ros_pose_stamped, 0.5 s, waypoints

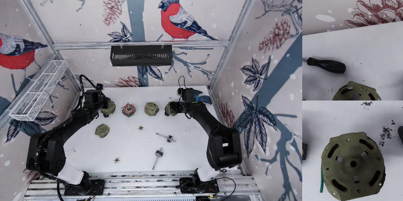R 420 -231 154, 59 16 -79, 14 -99 -9, 93. L 469 247 199, 86 -2 -52, -9 -99 -11, 31. Camera -121 -56 880, 64 0 -77, -2 -100 -1
right_pose: {position: {x: 0.4204, y: -0.2307, z: 0.1539}, orientation: {x: -0.944, y: -0.053, z: -0.319, w: 0.065}}
right_gripper: {position: 0.0926}
left_pose: {position: {x: 0.4693, y: 0.2470, z: 0.1987}, orientation: {x: -0.869, y: 0.065, z: -0.490, w: 0.026}}
left_gripper: {position: 0.0305}

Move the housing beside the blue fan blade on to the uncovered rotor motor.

right_pose: {position: {x: 0.4262, y: -0.2287, z: 0.1607}, orientation: {x: -0.938, y: -0.055, z: -0.333, w: 0.077}}
right_gripper: {position: 0.0928}
left_pose: {position: {x: 0.4698, y: 0.2470, z: 0.1999}, orientation: {x: -0.868, y: 0.064, z: -0.492, w: 0.025}}
left_gripper: {position: 0.0320}
